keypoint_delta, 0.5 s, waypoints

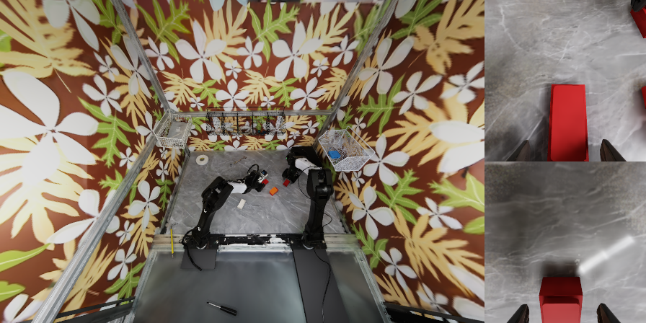R 327 890 537, -1 100 0, 76 1 -65, 53. L 129 889 519, 56 68 47, 64 -1 -77, 55. Camera 922, -1 77 64, 100 2 0

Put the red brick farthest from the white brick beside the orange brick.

R497514499497500502505500497 L514516510503499495499499503
